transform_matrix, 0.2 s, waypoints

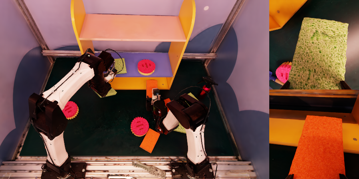R 409 -138 37, 95 13 -29, 14 -99 0, 57. L 349 153 181, 15 7 -99, -62 -77 -15, 62. Camera -104 -4 857, 57 -2 -82, 0 -100 3
right matrix: 0.287 0.136 0.948 0.409 0.042 -0.991 0.130 -0.138 0.957 0.003 -0.291 0.037; gripper: 0.057
left matrix: 0.771 -0.621 0.146 0.349 -0.634 -0.770 0.070 0.153 0.069 -0.146 -0.987 0.181; gripper: 0.062

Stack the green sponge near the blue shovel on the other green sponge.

right matrix: 0.247 0.128 0.961 0.408 0.025 -0.992 0.125 -0.140 0.969 -0.007 -0.248 0.055; gripper: 0.043
left matrix: 0.867 -0.399 0.300 0.366 -0.465 -0.864 0.195 0.129 0.181 -0.309 -0.934 0.179; gripper: 0.044
